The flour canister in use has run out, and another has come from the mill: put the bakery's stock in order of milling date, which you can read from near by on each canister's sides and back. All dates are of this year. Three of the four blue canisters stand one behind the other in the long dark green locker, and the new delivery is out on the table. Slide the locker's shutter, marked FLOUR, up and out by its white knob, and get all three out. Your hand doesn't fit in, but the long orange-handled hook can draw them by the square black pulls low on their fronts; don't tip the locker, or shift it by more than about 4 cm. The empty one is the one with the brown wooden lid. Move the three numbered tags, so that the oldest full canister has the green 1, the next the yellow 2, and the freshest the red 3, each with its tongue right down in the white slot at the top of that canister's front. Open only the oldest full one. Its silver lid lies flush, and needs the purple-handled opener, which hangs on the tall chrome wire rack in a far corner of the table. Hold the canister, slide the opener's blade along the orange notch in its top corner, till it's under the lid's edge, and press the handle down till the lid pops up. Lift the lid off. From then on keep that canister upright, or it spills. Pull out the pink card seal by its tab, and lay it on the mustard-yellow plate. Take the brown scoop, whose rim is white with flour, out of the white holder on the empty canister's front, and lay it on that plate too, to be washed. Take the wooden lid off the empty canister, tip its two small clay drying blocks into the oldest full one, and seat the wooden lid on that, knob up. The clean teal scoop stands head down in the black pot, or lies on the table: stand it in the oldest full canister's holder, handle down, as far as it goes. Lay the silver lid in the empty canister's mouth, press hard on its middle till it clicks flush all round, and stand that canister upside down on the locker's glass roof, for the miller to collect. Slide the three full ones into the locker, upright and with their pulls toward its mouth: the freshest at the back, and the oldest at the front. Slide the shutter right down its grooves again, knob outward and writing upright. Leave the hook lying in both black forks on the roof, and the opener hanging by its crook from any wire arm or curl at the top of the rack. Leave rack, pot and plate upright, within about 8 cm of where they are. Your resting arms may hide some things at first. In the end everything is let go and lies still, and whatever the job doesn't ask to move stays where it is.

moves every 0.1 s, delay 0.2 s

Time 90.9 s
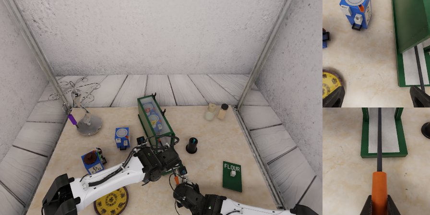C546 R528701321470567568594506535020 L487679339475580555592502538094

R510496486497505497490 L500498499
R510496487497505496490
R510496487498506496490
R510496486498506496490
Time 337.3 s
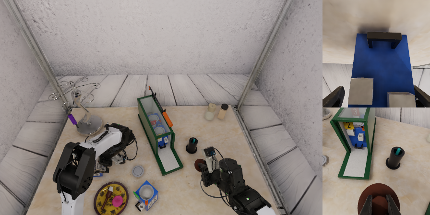C546 R550679338461551577590503544020 L425698347427568493513504401094

L494503494497498500500
L494503494497498500500
L495503494
L498502495
L500501497
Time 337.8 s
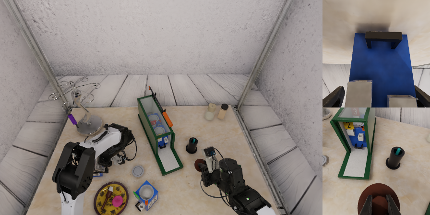C546 R550679338461551577590503544020 L423698346427568491515503401094

L501500498
hold
L501500499500500500460
L501500499500500500460
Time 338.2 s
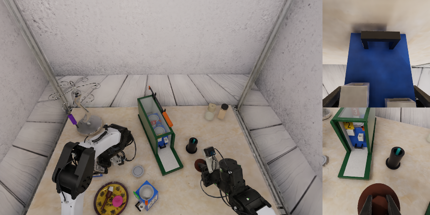C546 R550679338461551577590503544020 L423699345427568490515502401094

L500500499500500500460
L500500499500500500460
L500500499500500500460
L500500499500500500460
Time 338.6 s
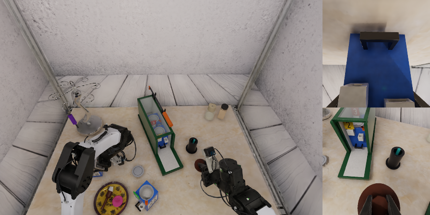C546 R550679338461551577590503544020 L423699345427568490515502401071

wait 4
L501491497
L501481496
L514467490504502492490
L527452484509504484490
L545434479518507474490
L557425475523509468490
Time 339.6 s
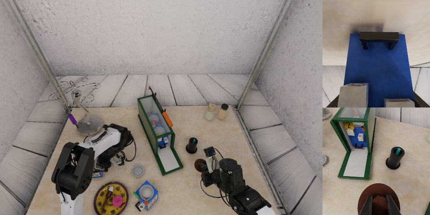C546 R550679338461551577590503544020 L426695343431572491515503401071

L559424471524510466490
L558427471524509466490
L561431474523508466490
L566433476523507465490
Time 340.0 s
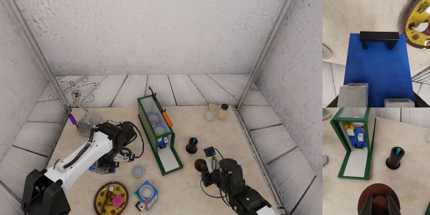C546 R550679338461551577590503544020 L444673335458589519507524403071

L575449473514508465490
L583463469505510466490
L587487466492513471490
L590504464483515474490
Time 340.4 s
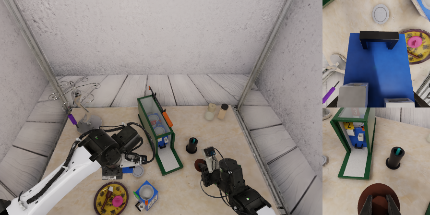C546 R550679338461551577590503544020 L464658324488593535503535406071

L590520465476518480490
L591527465473519482490
L584523473477518477490
L576516479482517472490
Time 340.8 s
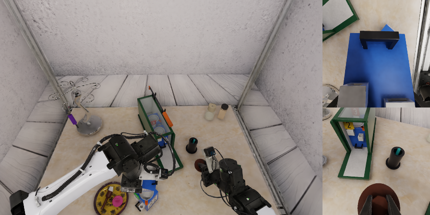C546 R550679338461551577590503544020 L487667313504599511490511401071

L564501493490515457490
L558492503495514447490
L530494508498506459490
L509489512503500474490
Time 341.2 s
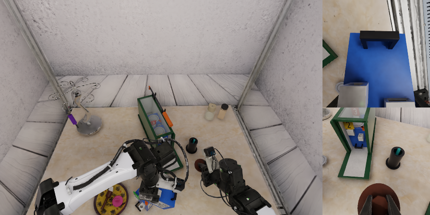C546 R550679338461551577590503544020 L501679307525596489478494403071

L510481510505500482490
L513480507505501486490
L516480507505501487490
L516481507504501488490
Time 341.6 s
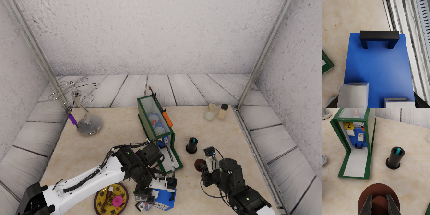C546 R550679338461551577590503544020 L499682308537592489480496402071

L516480507504501488490
L515480507504501488490
L514481506504501489490
L512484505504501491490
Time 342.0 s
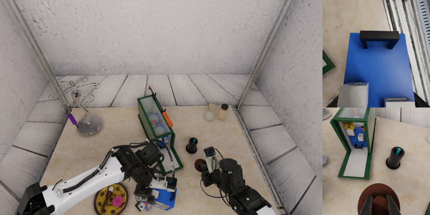C546 R550679338461551577590503544020 L500681308540591489480497402071

L509489504503501494490
L506494503502501497490
L503496502
L502497502
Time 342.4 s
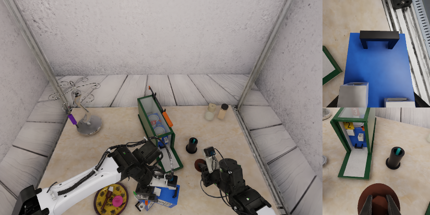C546 R550679338461551577590503544020 L502678309546588492479502402071

hold
hold
L499502500
L499502500
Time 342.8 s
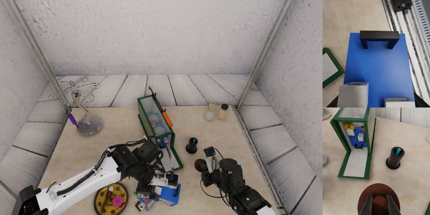C546 R550679338461551577590503544020 L503676310547588493479503402071

L499502500
L499502500
L499502500
L499502500
L499502500
hold
L499502500
L499502500
hold
L500502500499500497490
L500501500498501493490
L502500501496502485490
L503497499496503478490
L503492497496504474490
L505486497497505471490
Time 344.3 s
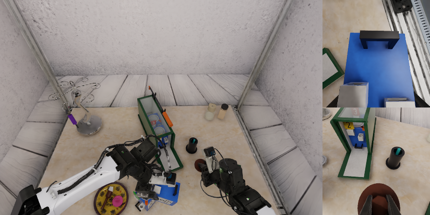C546 R550679338461551577590503544020 L502679311553584490480501402071

L505485497497505470490
L503486497496505471490
L502486496496505471490
L502485496497505471490
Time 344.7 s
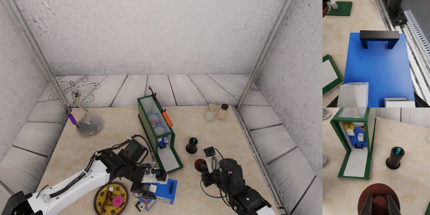C546 R550679338461551577590503544020 L500679312571569487481502402071

L501484495497506470490
L500484495497506470490
L499483495497506470490
L498482495497506471490
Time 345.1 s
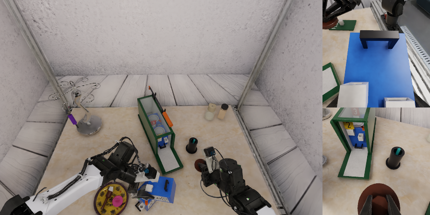C546 R550679338461551577590503544020 L498679312585551484480503402071

L497480495498506472490
L497479496499505473490
L497484495498504480490
L497490495498503487490
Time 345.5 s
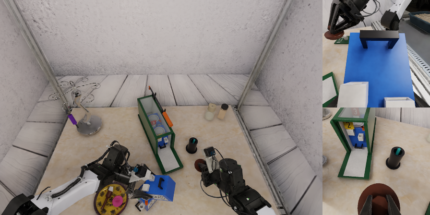C546 R550679338461551577590503544020 L497678313594529483481504402071

L498495495498502493490
L497503495497501498490
L497506494496501500490
L497506494496501500490
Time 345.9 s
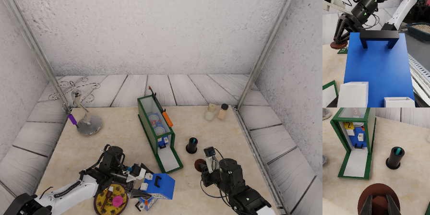C546 R550679338461551577590503544020 L496676313596521482481506402071

L498505495497501500490
L498505495497501500490
L497506495496501501490
L497508495496500502490
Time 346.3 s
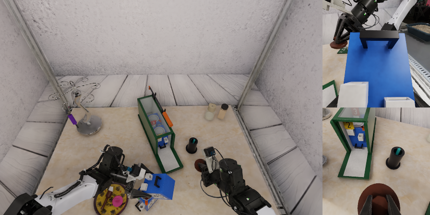C546 R550679338461551577590503544020 L496676313596521482481506402071

L497507495496500502490
L498506496497500501490
L499503497
L499503498
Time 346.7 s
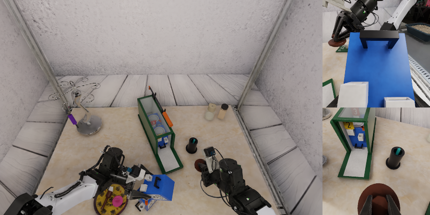C546 R550679338461551577590503544020 L496677312596521482481503402071

hold
hold
hold
hold
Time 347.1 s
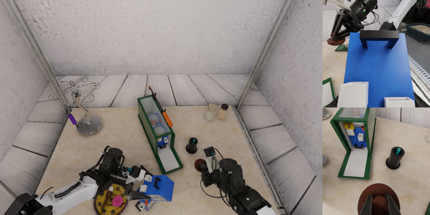C546 R550679338461551577590503544020 L496678312596521482481502402071

hold
hold
L500493501499500502490
L500487503498500504490
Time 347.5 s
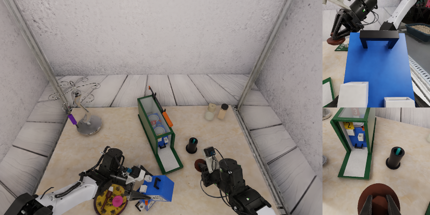C546 R550679338461551577590503544020 L496678312596521482481502402071

L494480506497502513490
L487474509498503520490
L466485514503506538490
L445508513504508556490
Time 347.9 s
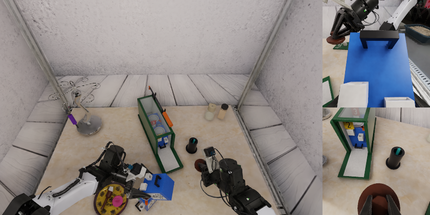C546 R550679338461551577590503544020 L496671315594526480480500402071

L431524522506504569490
L419525531511501576490
L412519533513500578490
L410517527511497574490
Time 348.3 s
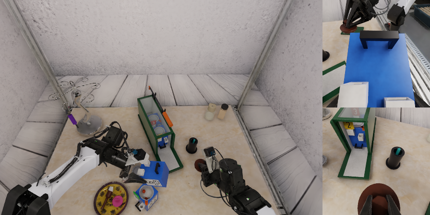C546 R550679338461551577590503544020 L487670328577563487484500401071

R493500496500497500490 L410520515507497570490
R487499491500494500490 L410520511505497569490
R474499481500486500490 L413518514506496567490
R464500471499479500490 L418514518508496565490
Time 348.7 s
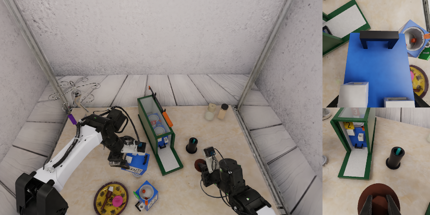C546 R549679337459551576589503546020 L465674339524597500489502401071

R451500461499472500490 L420511520510495564490
R442501454498466499490 L421508523511495564490
R437499450499463499490 L424505521511495562490
R436496450500463499490 L426504518510495561490
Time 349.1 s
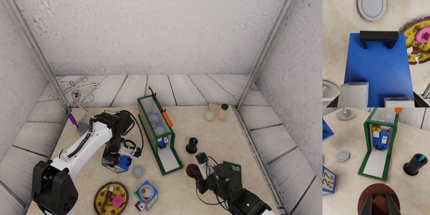C546 R535676327439547564573503568020 L447682346471596504494503400071

R441491457502466500490 L444508512507497548490
R445483463504469503490 L460510509505499535490
R460480477504479504490 L478512504502501520490
R472483485503487503490 L487514502500503512490
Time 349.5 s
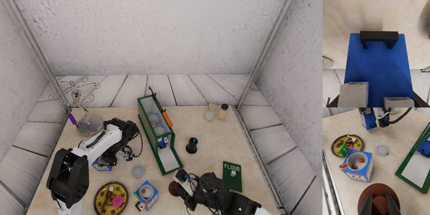C546 R517679312422552535543504590020 L433692349435576503500504400071

R484486494503493502490 L490510499499503510490
R491486498503496503490 L489507497497503510490
R494486500503498503490 L488502496496503510490
R495487500502498503490 L488504496496503510490
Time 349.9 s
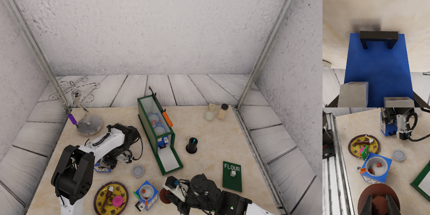C546 R512679308419552527533504594020 L432697350433574505501507400071

R495487500502499502490 L490505494495503509490
R495487500502499502490 L491505492494502507490
R496489501 L492505492494502507490
R498495501 L492505492494502507490
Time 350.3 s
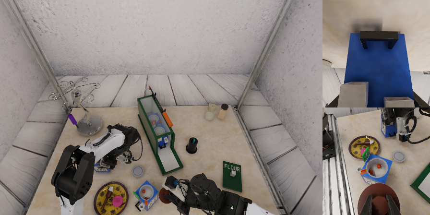C546 R511677308418550527533503594020 L432697350432573505500507400071

L492505493494502507490
L492505493494502507490
L492505493494502507490
L492505493494502507490
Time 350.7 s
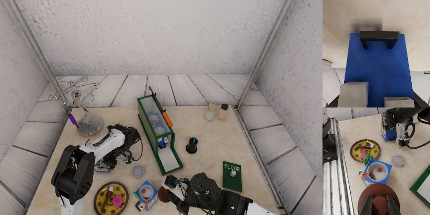C546 R510675308417550527532503595020 L432697350432573505500507400071

L492505493494502507490
L492505492494502507490
R495501502 L492503492494502507490
R490502505501500501490 L491501492494502507490
R478501511502501503490 L491501492494502507524
R469497516503502505490 L491501492494502507524
R462497518503502506490 L492501492494502507522
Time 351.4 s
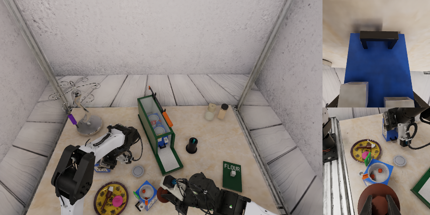C546 R508676308417550525531503595020 L432697350432573505500507400072

R460496520503502506490 L491498493494502508500
R468498517502503506490 L491496493494502508500
R474501513502502506490 L491494494495502507500
R482504510501502506490 L494492495497502505500
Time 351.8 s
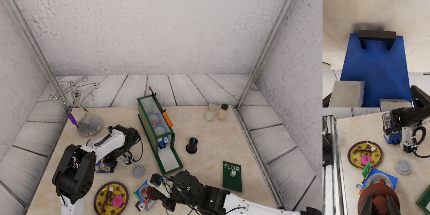C546 R496680312418551525530502595020 L432699349432573503500504400094

R485505509501502506490 L497492497498501503500
R492510505500502503490 L504486496498500502500
R498515501498502499490 L509479494498500502500
R502514500497502498490 L516471495500499501500
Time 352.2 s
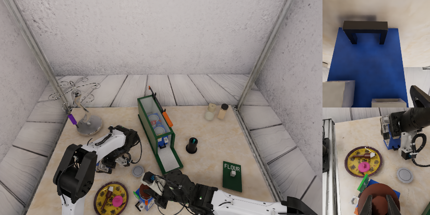C546 R490682315416548526530501595020 L430698348429570501499501400094

R504513500497502498490 L521466494503499500500
R504511500498502499490 L529468495510495496500
R504509500498502499490 L533472495516490493500
R504509500498502499490 L542490493522474482500
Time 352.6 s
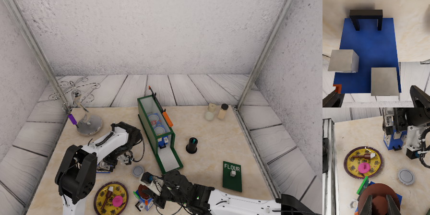C546 R490684314416548525529501596020 L435690347428569503498503400094

R504510500498502499490 L549506490525460472500
R504510500498502499490 L553517490525451465500
R504508500 L558522492524448463500
R502503500 L563522497524448462500
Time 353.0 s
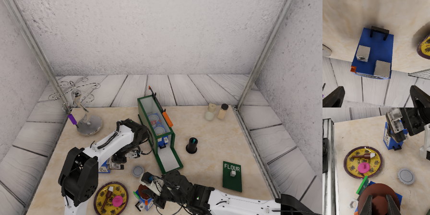C546 R490685314417549525530502595020 L446689346439579501527522406094

L566520500522448462500
L567518499518447462500
L568514499515446461500
L568508503514448462482
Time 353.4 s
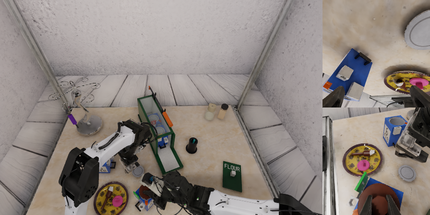C546 R491686314417550526531503595020 L460698344464593494573524437094

L567502507513451462482
L547497506511470473491
L526494502508487485500
L516490503507497491500
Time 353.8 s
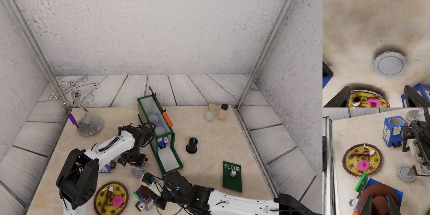C546 R491686314417550526531503595020 L473704343491599493597507478077

L514488505506500493500
L514487506506500493500
L514486507506500493500
L514487507506500493500
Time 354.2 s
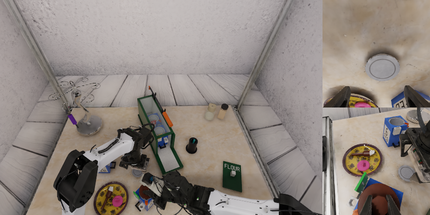C546 R491686314417550526531503595020 L474705342493600493598506481077

L514487506506500492500
L512487506505500493500
L509491504504500495500
L505496502
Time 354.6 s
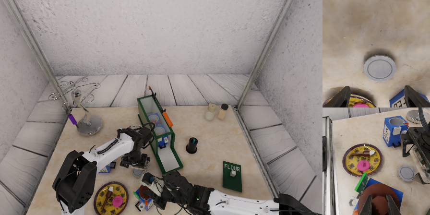C546 R491686314417550526531503595020 L476703343497600498598503481077

L503500501
hold
hold
hold
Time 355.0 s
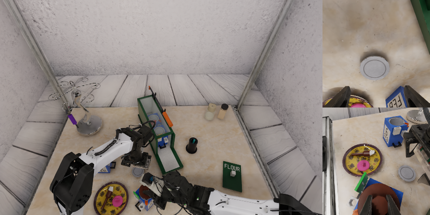C546 R491686314417550526531503595020 L477702344499600499598501481077

hold
R500503501499500499490 L499503501500504500500
R500506501 L499506501500509500500
R500509501498500498490 L500512502501521500500
R499511501498500497490 L500518502501532500500
R499514500498500496490 L498522501501534501500
R499515500498500496490 L497523500500534502500
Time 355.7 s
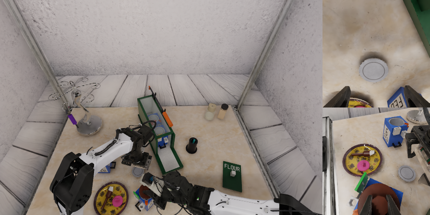C546 R491686314417550526531503595020 L478703345500600502595500468077

R499512500498500497490 L497523499499523502500
R500509501 L496524499499513502500
R500507501 L496526499498506502500
R499506501 L497527500498503502500
